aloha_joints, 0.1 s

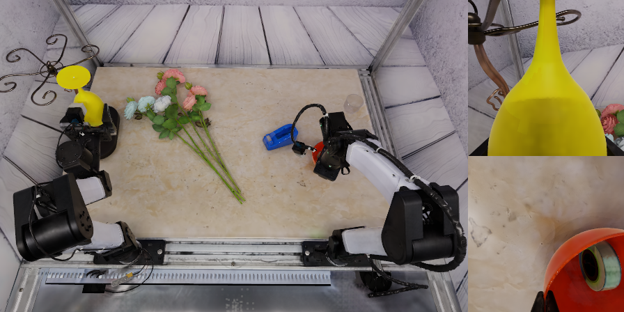R joints 9 80 48 -48 6 -54, 253 -287 64, 18 -9 -98, 86 -47 20, 4. L joints 24 82 17 73 16 5, 360 412 224, 98 12 14, 14 -98 -13, 76. Camera -110 -1 846, 46 0 -89, 1 -100 0
[0.416, 1.435, 0.296, 1.281, 0.274, 0.082, 0.80, 0.152, 1.395, 0.832, -0.846, 0.106, -0.946, 0.05]

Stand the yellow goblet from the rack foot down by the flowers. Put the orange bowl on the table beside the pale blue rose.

[0.435, 1.453, 0.320, 1.271, 0.271, 0.086, 0.37, 0.153, 1.370, 0.890, -0.946, 0.114, -0.945, 0.00]
